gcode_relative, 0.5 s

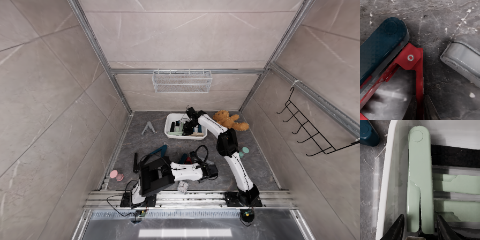R 439 33 62, -2 50 -87, 100 -3 -3, 43. L 178 -25 24, 48 11 -87, 21 -98 -1, 8. Camera -47 65 801, 64 0 -76, -1 -100 0

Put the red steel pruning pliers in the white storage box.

T1 G91 G1 X-1.8 Y-13.1 Z40.6 A0.1 B0.0 C0.0 S43.3
T2 G91 G1 X3.3 Y3.4 Z50.8 A0.3 B0.2 C-1.2 S0.0
